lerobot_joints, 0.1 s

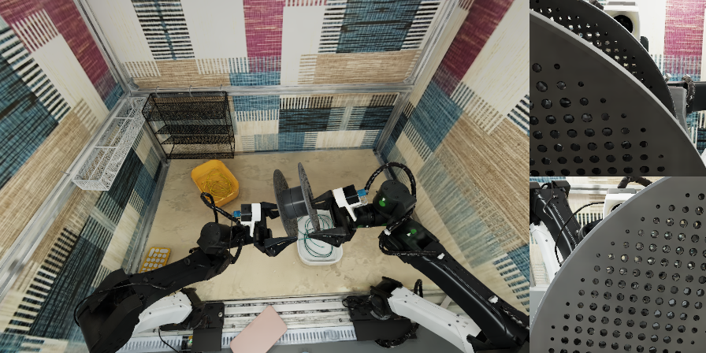R joints 31 47 48 -2 -61 -2, 142 -55 378, -1 100 -2, 100 1 -1, 77. L joints -49 65 27 65 38 -18, 143 -5 360, 1 -93 36, -100 -1 2, 79. Camera -117 59 869, 63 -1 -78, -4 -100 -2
{"right_j1.pos": 30.6, "right_j2.pos": 47.4, "right_j3.pos": 47.8, "right_j4.pos": -2.0, "right_j5.pos": -61.0, "right_j6.pos": -2.1, "right_grip.pos": 84, "left_j1.pos": -48.6, "left_j2.pos": 64.9, "left_j3.pos": 27.4, "left_j4.pos": 65.5, "left_j5.pos": 38.0, "left_j6.pos": -18.0, "left_grip.pos": 86}

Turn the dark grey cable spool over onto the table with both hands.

{"right_j1.pos": 30.5, "right_j2.pos": 47.3, "right_j3.pos": 47.9, "right_j4.pos": -2.2, "right_j5.pos": -60.1, "right_j6.pos": -1.3, "right_grip.pos": 40, "left_j1.pos": -48.3, "left_j2.pos": 65.2, "left_j3.pos": 27.8, "left_j4.pos": 64.5, "left_j5.pos": 39.4, "left_j6.pos": -16.7, "left_grip.pos": 42}
